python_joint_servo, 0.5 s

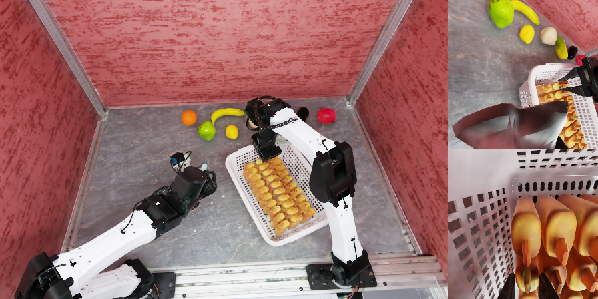R joints 27 128 118 -80 0 96, 389 -109 93, 0 -1 -100, -93 -36 0, 19. L joints -45 65 42 -14 -17 -60, 275 92 174, 74 -34 -58, 9 -80 60, 38. Camera -107 44 890, 56 -1 -83, -5 -100 -2
right.servo_j([0.474, 2.238, 2.055, -1.389, 0.006, 1.677])
right.gripper.move(0.019)
left.servo_j([-0.793, 1.131, 0.734, -0.246, -0.291, -1.040])
left.gripper.move(0.038)

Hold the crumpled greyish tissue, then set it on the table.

left.servo_j([-0.683, 1.366, 0.996, -0.743, -0.130, -0.989])
left.gripper.move(0.020)
